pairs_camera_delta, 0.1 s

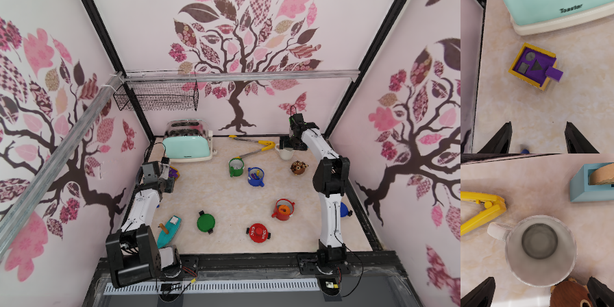R 332 -33 1029, 5 30 95, 99 8 -8, 94. L -308 131 879, -12 1 99, 98 19 12, 53. Camera 879, -1 -65 -76

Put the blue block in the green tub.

R: position x=+2 y=-2 z=-1 rotation rx=+0.3 ry=+0.0 rz=-0.3 grip=+1 | L: position x=-40 y=+61 z=-11 rotation rx=-20.8 ry=-0.9 rz=-18.2 grip=-1
